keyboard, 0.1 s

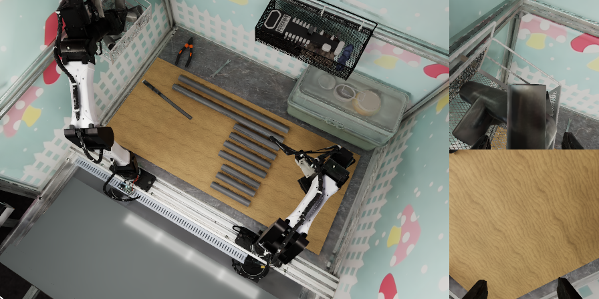R 312 1044 228, -1 99 12, 87 -6 50, 59. L -357 767 738, 29 38 88, 95 -24 -20, 52. Camera 1206, 0 95 32, 100 0 0

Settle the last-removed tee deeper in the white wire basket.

L> d2 r1 w7 i1
